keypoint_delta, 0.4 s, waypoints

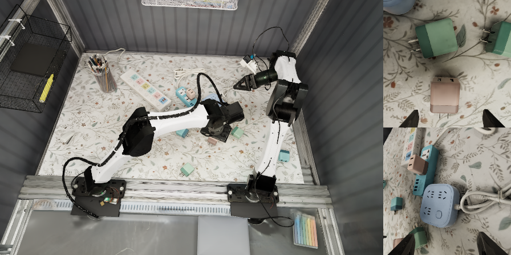R 232 784 641, -81 58 8, 48 59 65, 66. L 123 828 418, 15 96 23, 90 -4 -44, 66. Camera 900, 2 88 47, 100 -2 0

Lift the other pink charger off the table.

R500500500502502503498497497 L498515497491506498483497502
